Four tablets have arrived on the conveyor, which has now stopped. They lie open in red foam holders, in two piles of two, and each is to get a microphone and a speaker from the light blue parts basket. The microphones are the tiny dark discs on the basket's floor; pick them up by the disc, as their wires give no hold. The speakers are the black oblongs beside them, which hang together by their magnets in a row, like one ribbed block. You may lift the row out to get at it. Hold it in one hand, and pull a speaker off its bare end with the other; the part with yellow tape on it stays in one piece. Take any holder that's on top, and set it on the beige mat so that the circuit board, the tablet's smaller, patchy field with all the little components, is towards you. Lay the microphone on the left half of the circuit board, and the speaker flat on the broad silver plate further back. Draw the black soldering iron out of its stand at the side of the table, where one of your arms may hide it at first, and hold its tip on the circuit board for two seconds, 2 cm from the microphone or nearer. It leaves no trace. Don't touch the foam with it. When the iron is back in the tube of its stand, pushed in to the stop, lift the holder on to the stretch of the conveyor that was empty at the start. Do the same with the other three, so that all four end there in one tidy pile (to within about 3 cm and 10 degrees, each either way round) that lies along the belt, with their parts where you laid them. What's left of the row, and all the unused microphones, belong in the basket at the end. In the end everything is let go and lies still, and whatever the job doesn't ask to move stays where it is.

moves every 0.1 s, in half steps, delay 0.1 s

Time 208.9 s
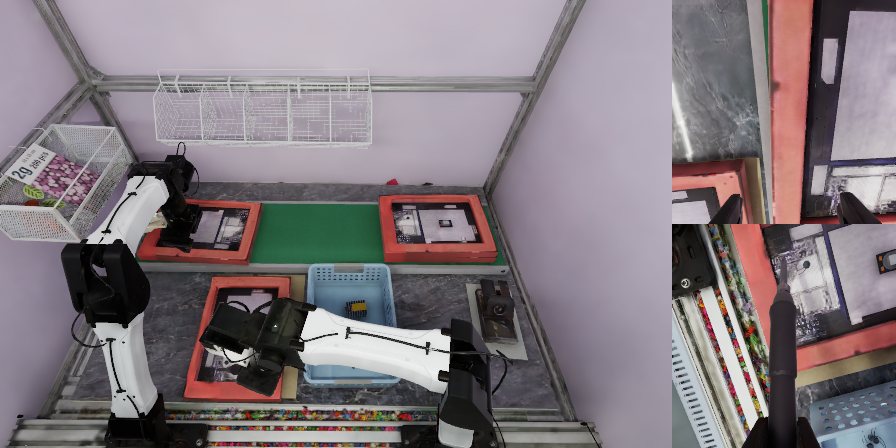C551 R463679301473596507529501596013 L405688386490599508506493600056

R490512520504504505490
R486498520506504506490
R490498517504504505490
R492500516503504502490
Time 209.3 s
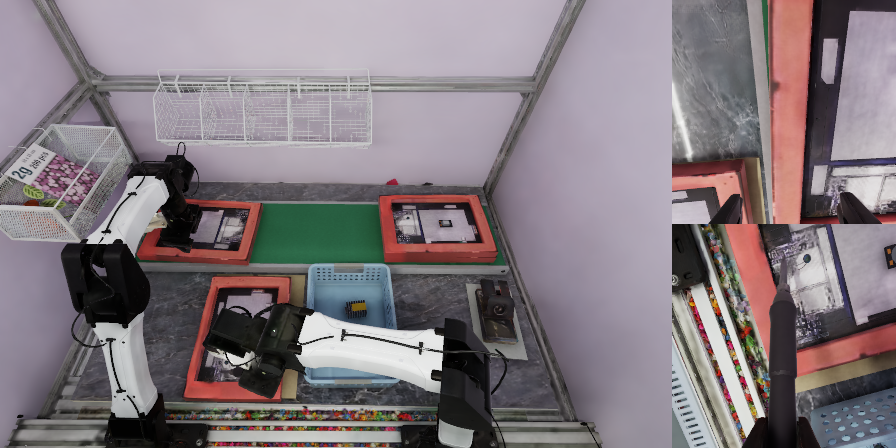C551 R463681302472596508530501595013 L405688386490599508506493600056

R495500516
R496500514
R496500511
R496500507
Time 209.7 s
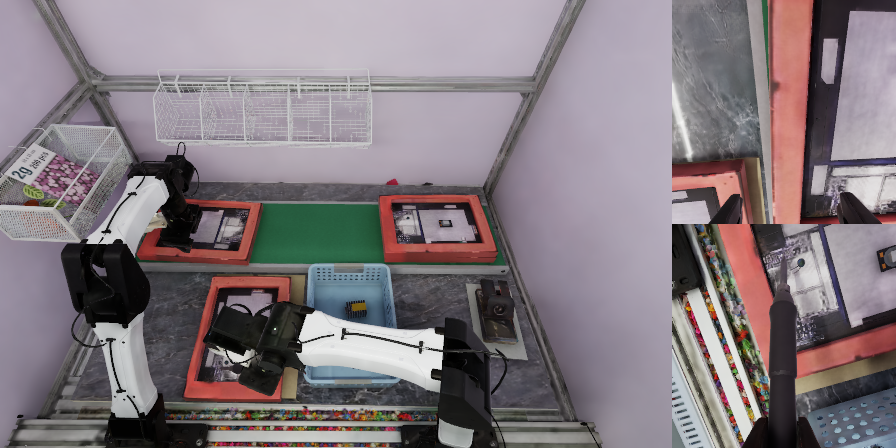C551 R463681303471595509531500595013 L405688386490599508506493600056

R496500502
R497498501
R497496501
R497494501
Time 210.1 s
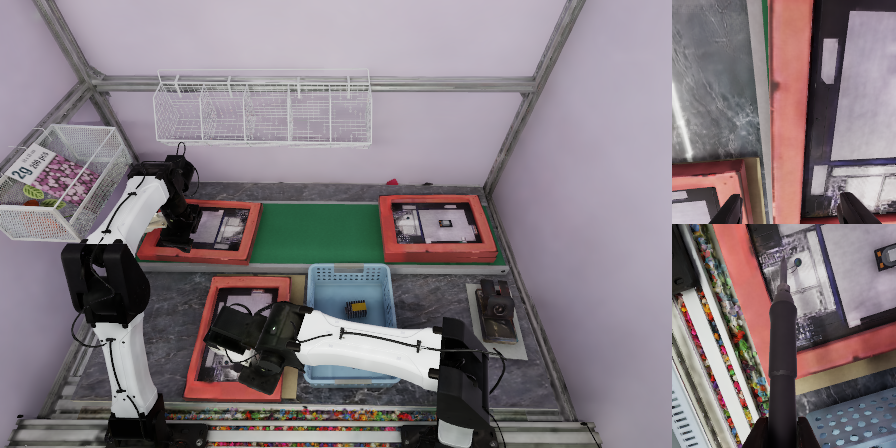C551 R462681304472595510531500595013 L405688386490599508506493600056

R497496501
hold
hold
hold
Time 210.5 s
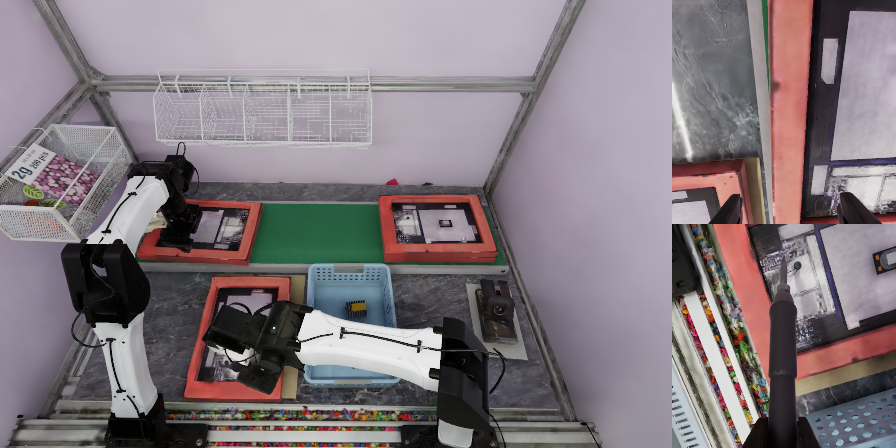C551 R462681304471595510532500595013 L405688386490599508506493600056

R503506502499500497490
R507514504499498495490
R508518502499498495490
R512520500498498492490
R513520494498498492490
R516524493498498492490
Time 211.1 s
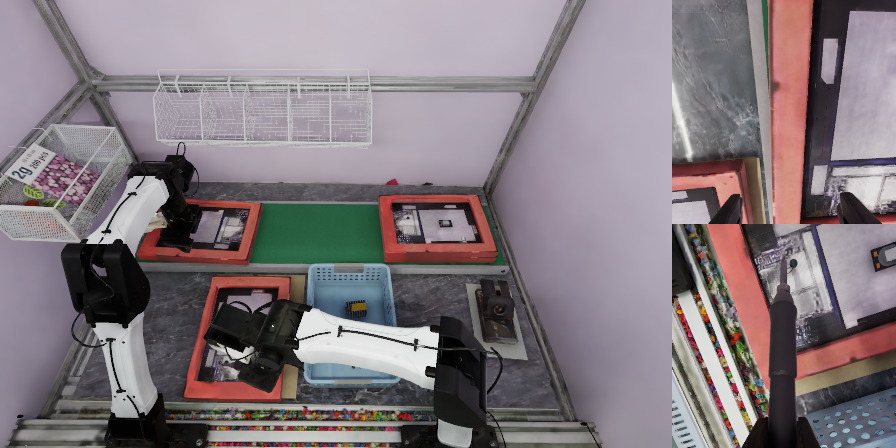C551 R462682305472596510532500595013 L405688386490599508506493600056

R519524492496498491490
R521526492497498489490
R519524492498498492490
R519522492498498492490
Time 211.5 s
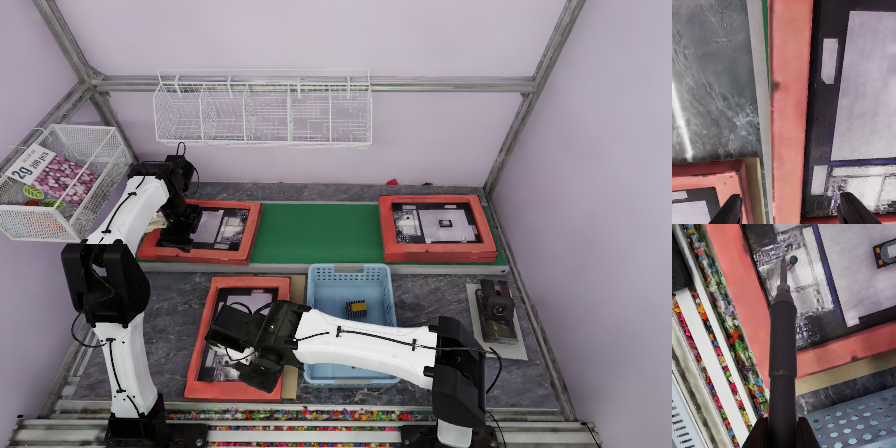C551 R463683305473596509532500595013 L405688386490599508506493600056

R519520492498498492490
R513516494499498495490
R513516494499498495490
R513514494499498495490
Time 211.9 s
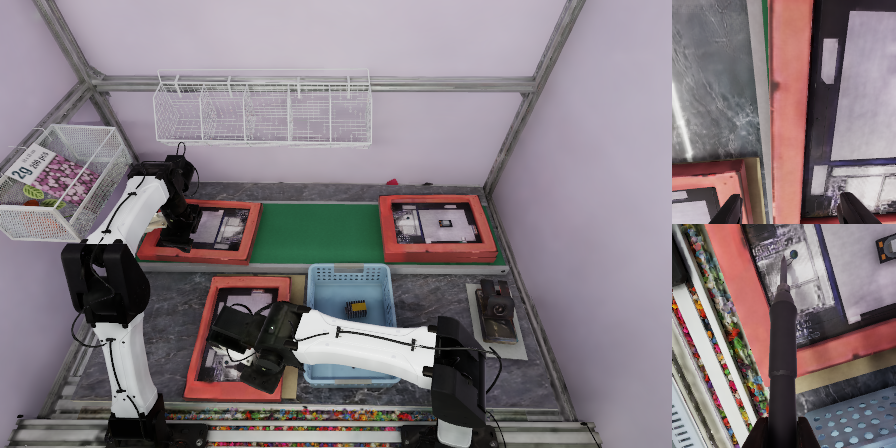C551 R464684304475596509532500595013 L405688386490599508506493600056

R510510495
R510510495
R509510496
R509508496
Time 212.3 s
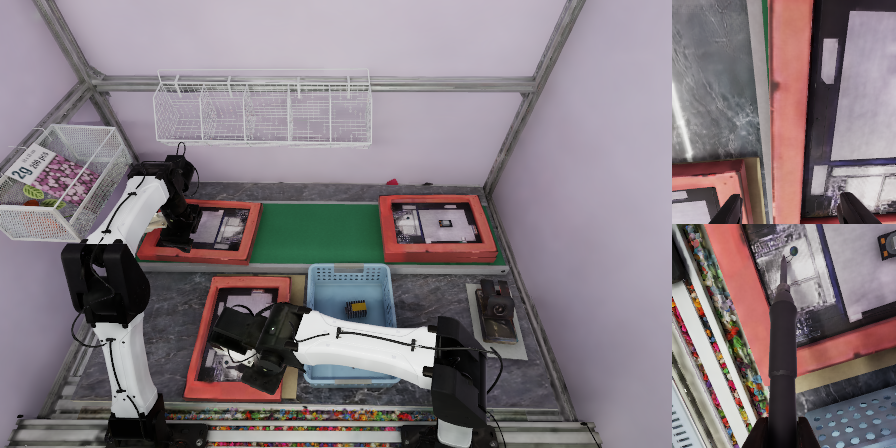C551 R464685304474596509532500595013 L405688386490599508506493600056

R509508496499498495490
R509508496499498495490
R509508496
R508506498
R507506497
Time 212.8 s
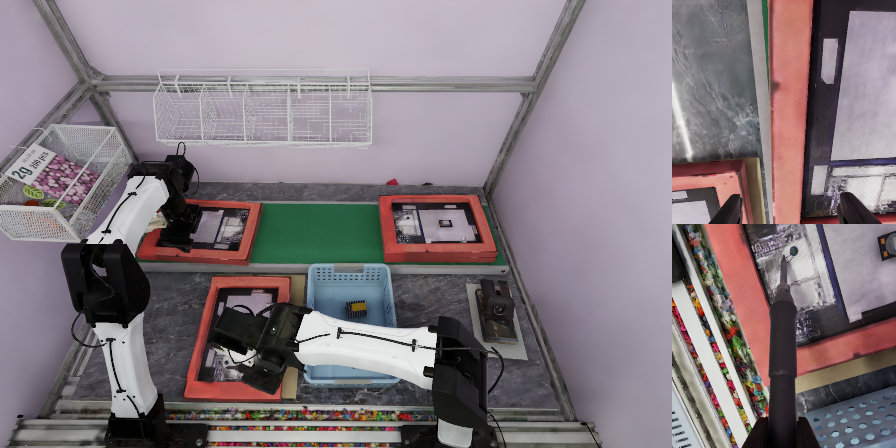C551 R464685304474596509532499595013 L405688386490599508506493600056

R507506497
R507506497
R507506497
R507506497
R507506497
R505506499
R507506497
R507506497
R507506497
R505506499
R507506497
R507506497
R505506496
R511476497
R517446499499502497490
R529394494
R533346492
R524318510504502512490
R526316523504502516490
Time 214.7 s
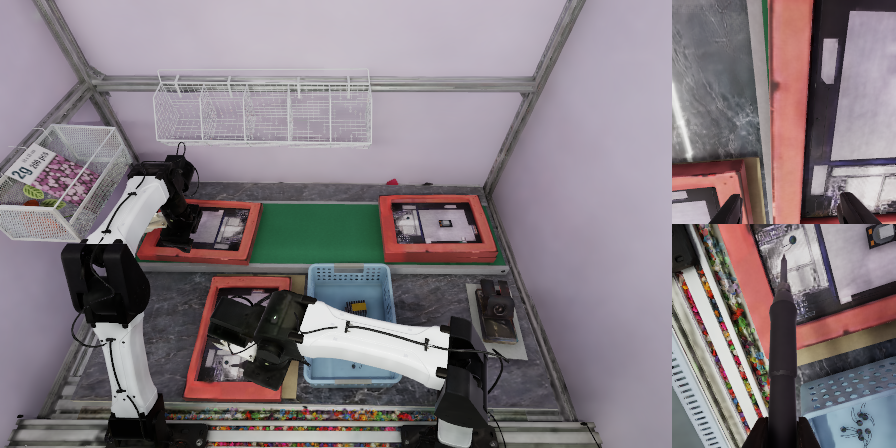C551 R467672304477597508531499595013 L405688386490599508506493600056

R554374562504508516490
R576432595502514515490
R606480610500518507490
R613478607501516510490
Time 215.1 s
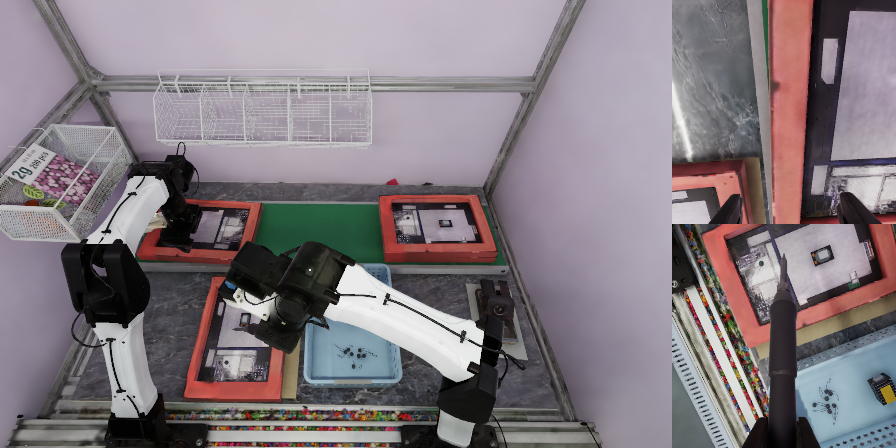C551 R479656318475596512541499591013 L405688386490599508506493600056

R608468600504514516490
R607466597506514517490
R615470588508516519490
R619472581510516518490
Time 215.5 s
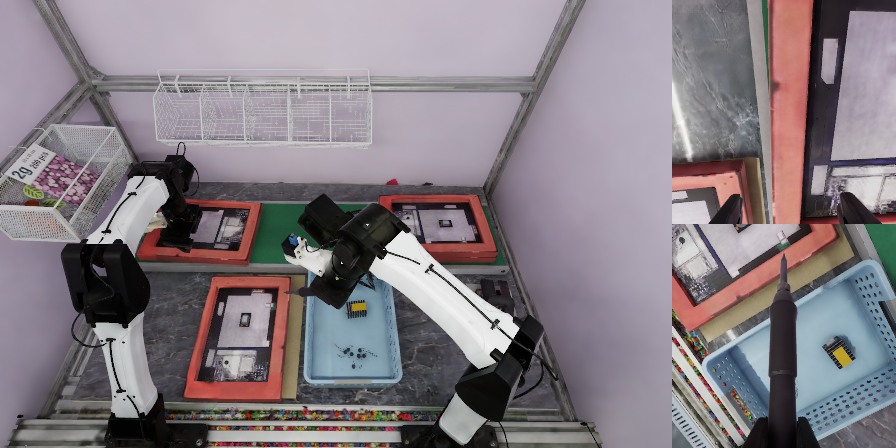C551 R501657337477596514555501584013 L405688386490599508506493600056

R627476560512516519490
R630474548516516519490
R635474532519518519490
R638474527522518518490
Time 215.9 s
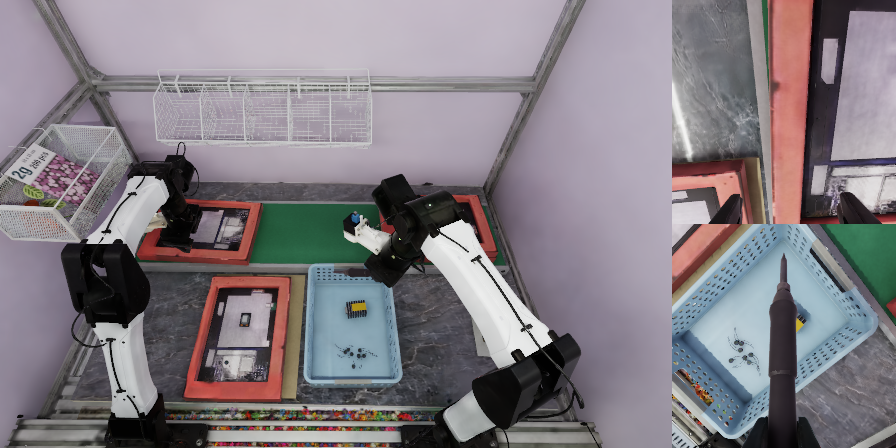C551 R528659345478596517569503573013 L405688386490599508506493600056

R638478515525518517490
R638480508528520515490
R634484490531520511490
R633484477535522507490
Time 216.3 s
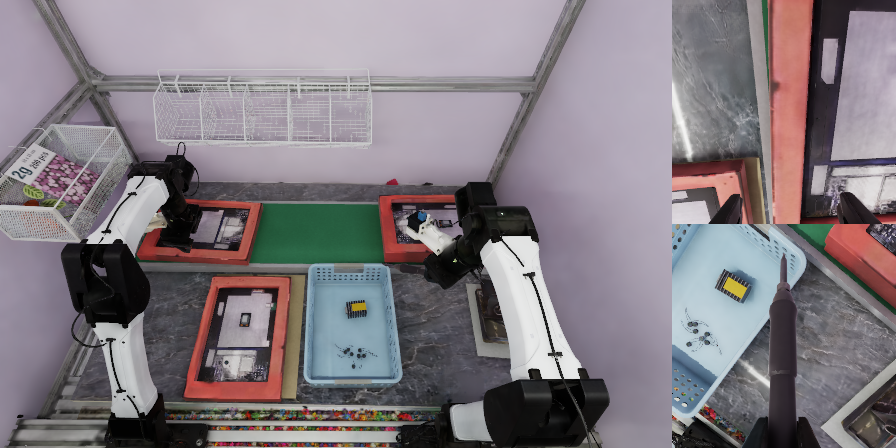C551 R556661344478594525582504557013 L405688386490599508506493600056

R630486459537522504490
R627488448539524500490
R617492433542526492490
R609496423543528486490
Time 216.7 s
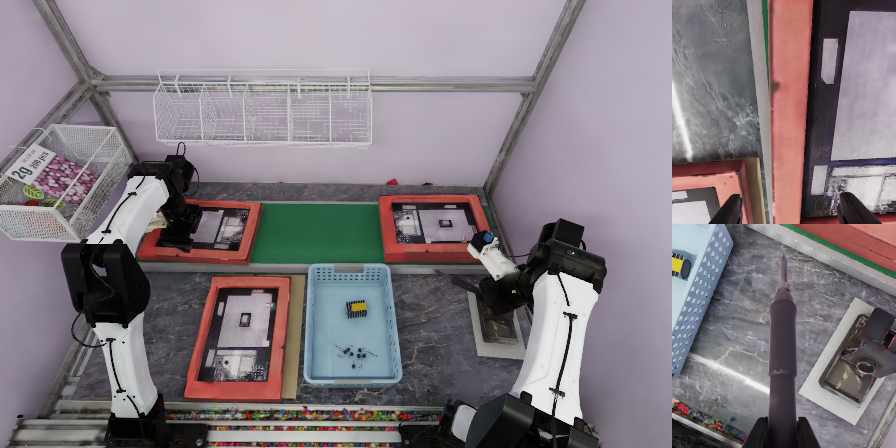C551 R581665331485591538594500535013 L405688386490599508506493600056

R598498410545532476490
R595500400546536467490
R581520411537534466490
R573538425529530466490
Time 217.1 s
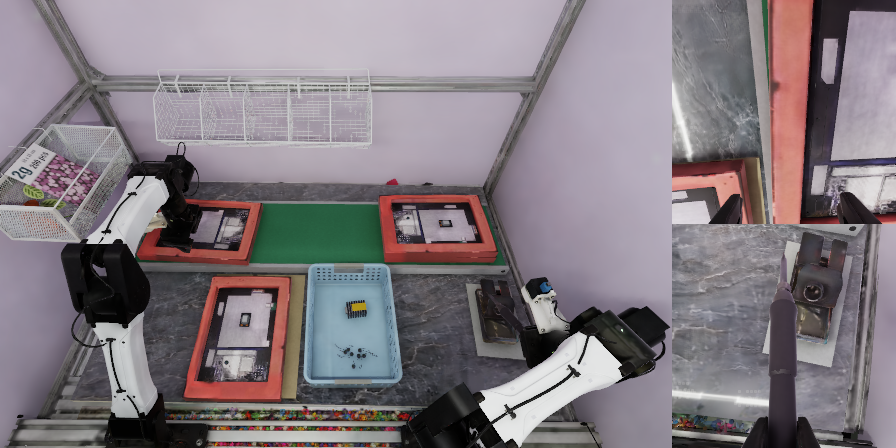C551 R597672309508586551599489503013 L405688386490599508506493600056

R549546469522516476490
R533542499516508481490
R523518523514498485490
R519504530514498488490
